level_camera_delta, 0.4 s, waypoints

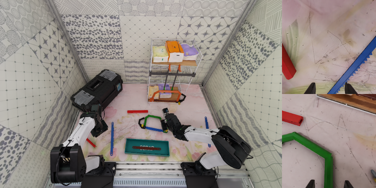R 181 831 424, -23 67 70, 95 -2 32, 39. L -261 809 322, -4 100 8, 77 -2 63, 40. Camera 894, 1 78 63, 100 -1 0

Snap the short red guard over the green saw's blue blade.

R500500500500500500501 L409496463492471495501
